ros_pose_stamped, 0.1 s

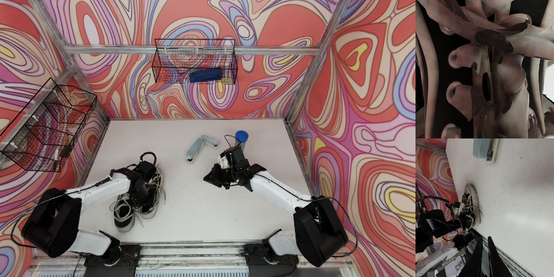R 256 -58 141, 19 74 -65, -15 -63 -76, 8. L 196 207 29, 0 -2 -100, 3 -100 2, 43. Camera -118 -57 873, 63 -1 -78, -1 -100 0
right_pose: {position: {x: 0.2564, y: -0.0583, z: 0.1408}, orientation: {x: -0.901, y: 0.110, z: -0.057, w: 0.415}}
right_gripper: {position: 0.0077}
left_pose: {position: {x: 0.1958, y: 0.2074, z: 0.0288}, orientation: {x: 1.000, y: 0.015, z: 0.000, w: 0.009}}
left_gripper: {position: 0.0430}

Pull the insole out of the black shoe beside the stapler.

right_pose: {position: {x: 0.2565, y: -0.0582, z: 0.1410}, orientation: {x: -0.901, y: 0.110, z: -0.058, w: 0.416}}
right_gripper: {position: 0.0068}
left_pose: {position: {x: 0.1928, y: 0.2085, z: 0.0132}, orientation: {x: 1.000, y: 0.016, z: -0.006, w: 0.002}}
left_gripper: {position: 0.0000}
